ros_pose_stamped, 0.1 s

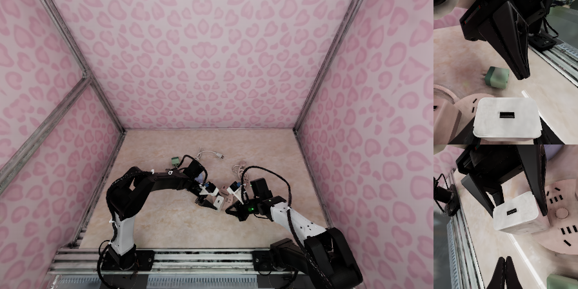R 177 -108 82, 5 81 -58, 68 -45 -58, 0. L 221 -59 66, -42 -82 -38, -89 45 1, 54. Camera -114 -64 891, 64 1 -77, 0 -100 -1
right_pose: {position: {x: 0.1770, y: -0.1085, z: 0.0823}, orientation: {x: -0.831, y: -0.313, z: -0.186, w: 0.420}}
right_gripper: {position: 0.0000}
left_pose: {position: {x: 0.2213, y: -0.0595, z: 0.0662}, orientation: {x: 0.437, y: -0.708, z: 0.288, w: 0.474}}
left_gripper: {position: 0.0536}

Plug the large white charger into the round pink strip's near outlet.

right_pose: {position: {x: 0.1770, y: -0.1085, z: 0.0824}, orientation: {x: -0.831, y: -0.314, z: -0.187, w: 0.421}}
left_pose: {position: {x: 0.2258, y: -0.0554, z: 0.0624}, orientation: {x: 0.463, y: -0.709, z: 0.274, w: 0.455}}
left_gripper: {position: 0.0128}
